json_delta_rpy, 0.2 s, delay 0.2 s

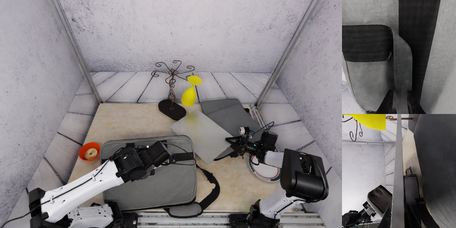R 342 -235 143, 43 89 -12, -3 -12 -99, 13. L 205 158 228, 63 3 -77, -77 -8 -63, 17. Camera -128 63 876, 66 0 -75, 0 -100 1

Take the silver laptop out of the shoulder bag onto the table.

{"right": {"position": {"x": -3.9, "y": -20.9, "z": 0.8}, "rotation": {"roll": 1.2, "pitch": 0.5, "yaw": -3.7}, "grip": 0.00}, "left": {"position": {"x": 8.9, "y": 0.1, "z": -8.2}, "rotation": {"roll": -0.4, "pitch": 2.3, "yaw": -0.3}, "grip": 0.03}}
